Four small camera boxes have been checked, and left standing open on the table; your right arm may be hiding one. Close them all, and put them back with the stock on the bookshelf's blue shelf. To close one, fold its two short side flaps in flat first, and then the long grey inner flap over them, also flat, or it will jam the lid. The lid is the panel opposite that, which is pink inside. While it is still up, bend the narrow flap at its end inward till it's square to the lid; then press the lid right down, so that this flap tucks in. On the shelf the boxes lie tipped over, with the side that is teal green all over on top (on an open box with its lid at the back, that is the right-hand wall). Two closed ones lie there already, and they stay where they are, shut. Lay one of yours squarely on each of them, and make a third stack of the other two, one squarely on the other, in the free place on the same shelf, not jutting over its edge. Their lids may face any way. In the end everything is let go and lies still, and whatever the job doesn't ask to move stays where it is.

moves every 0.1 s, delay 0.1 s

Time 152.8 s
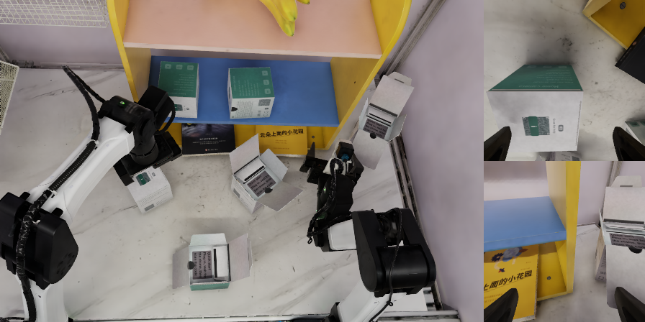C564 R573714363520519596598502479094 L461710343502600508584494554093

L498492491501504489500
L499492492501503490500
L497491492501503491500
L496491491501503491500
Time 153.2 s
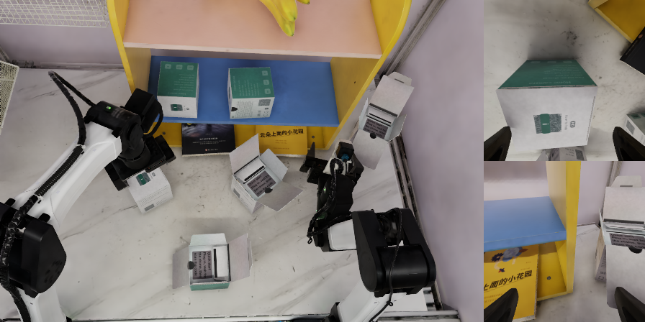C564 R573714363520519596598502479094 L459711341507599507584490554093

L496491491501503491500
L496491491501503491500
L499491493502503493500
L501491495502503494500
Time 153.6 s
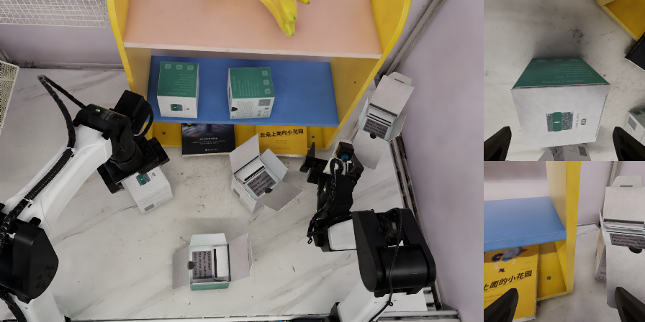C564 R573714363520519596598502479094 L456710340511599506583488554093

L503492496502503494500
L503492496502502495500
L502492496501502495500
L502492495501502495500
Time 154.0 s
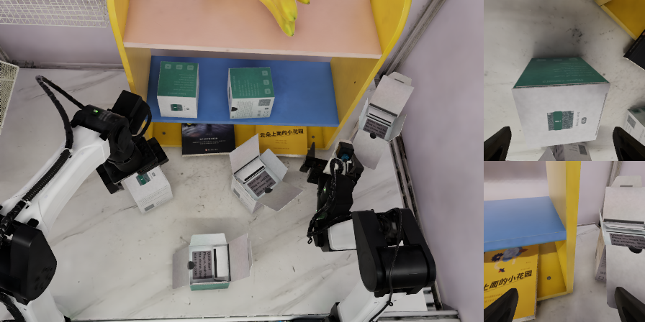C564 R573714363520519596598502479094 L457710339512599507584486553093

L501493496501502496500
L501496498501501497500
hold
hold
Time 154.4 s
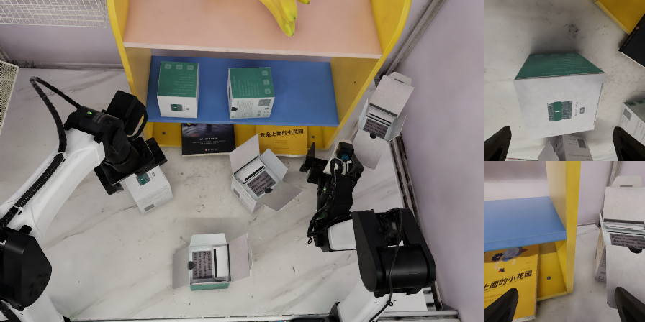C564 R573714363520519596598502479094 L457708338516598508584483552093

hold
hold
hold
L500507499502500502500
L500514498504500503500
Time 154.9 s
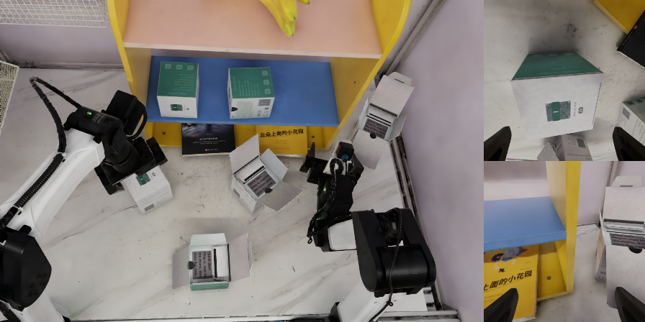C564 R573714363520519596598502479094 L457709339516598508584482552093

L500518497506500504500
L501516500509499505500
L506508506509499504500
L508501511508498502500
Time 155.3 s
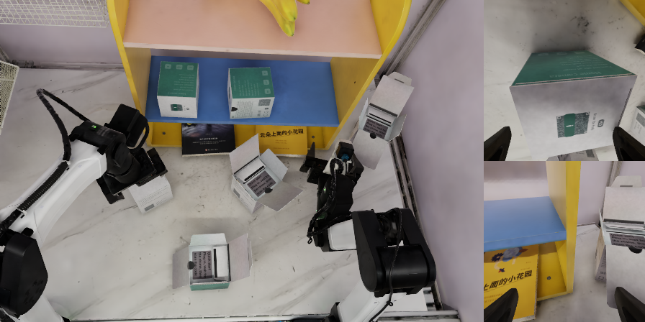C564 R573714363520519596598502479094 L457715335513599510585483550093

L508499513505498502500
L508501511503498502500
L506505510500498506500
L505508510497497510500
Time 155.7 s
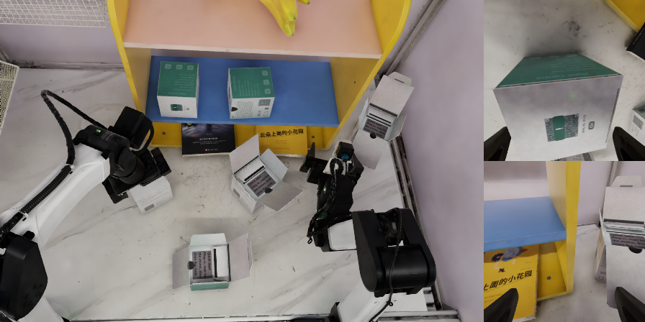C564 R573714363520519596598502479094 L459715337513598514585482549093

L503512508494497513500
L501514505493497514500
L499518503495497512500
L497522501496497510500
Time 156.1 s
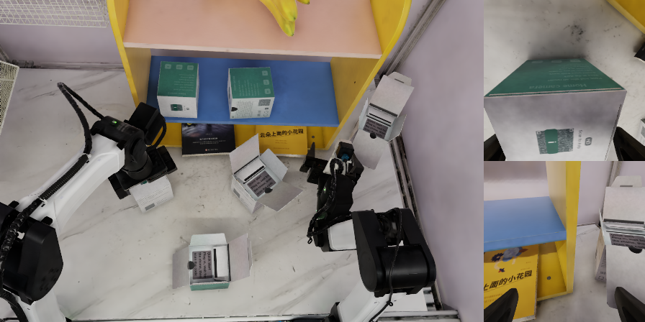C564 R573714363520519596598502479094 L459718339502600508586494551093

L496526501497498508500
L494529501497498508500
L495524500498498507500
L495518499498498506500
